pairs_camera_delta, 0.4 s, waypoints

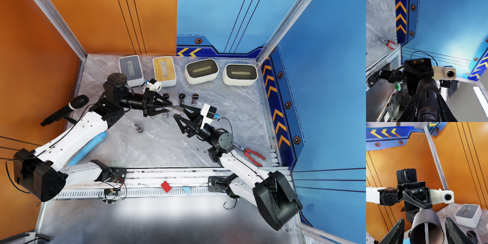R -11 -37 581, -78 -59 -21, 38 -71 59, 54. L -55 -59 586, 98 15 11, 17 -50 -85, 26. Camera 849, 5 -33 -94

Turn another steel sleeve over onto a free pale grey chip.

R: position x=+0 y=-1 z=+3 rotation rx=+0.1 ry=+0.1 rz=+0.4 grip=-1 | L: grip=-14
